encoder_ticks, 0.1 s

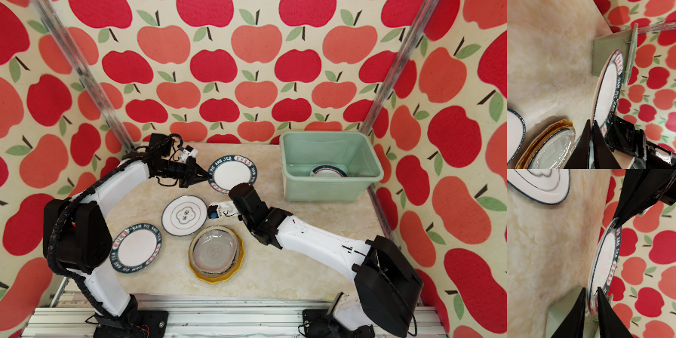R joints 49 89 59 -3 24 -75, 348 -9 183, 82 30 -49, 46 17 87, 17. L joints -9 108 88 -40 53 -33, 413 102 183, 17 -84 -52, 7 -52 85, 5. Camera -54 -55 793, 63 0 -77, 0 -100 0
2605,3062,2724,2016,2324,1194,17,1951,3277,3051,1589,2653,1672,5

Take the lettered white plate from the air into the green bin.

2605,3063,2722,2019,2323,1194,0,1951,3278,3053,1585,2652,1672,0
